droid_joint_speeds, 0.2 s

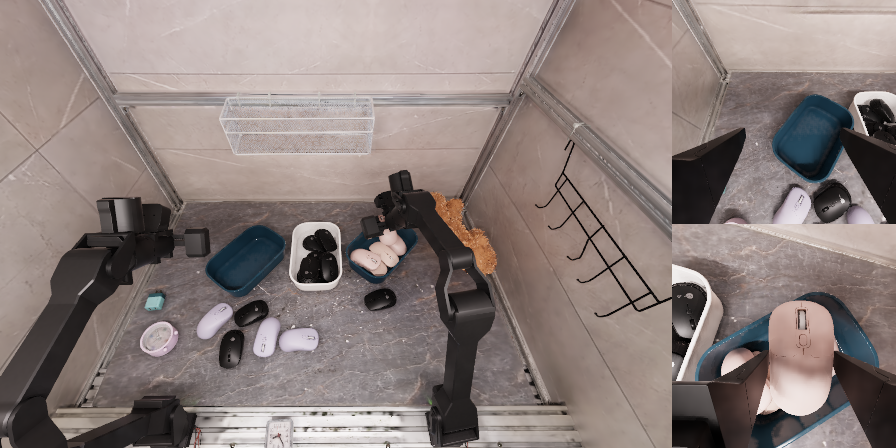R joints 8 119 104 -48 -3 -8, 504 -219 137, 46 13 -88, 29 -96 1, 52. L joints 0 71 73 -44 1 0, 356 305 283, 76 -1 -65, 0 -100 1, 86. Camera -48 -56 803, 65 -1 -76, -1 -100 0

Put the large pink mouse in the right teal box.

[0.01, -0.01, -0.02, 0.01, 0.01, 0.00, 0.51, 0.00, 0.00, 0.00, 0.00, 0.00, 0.00, 0.00]
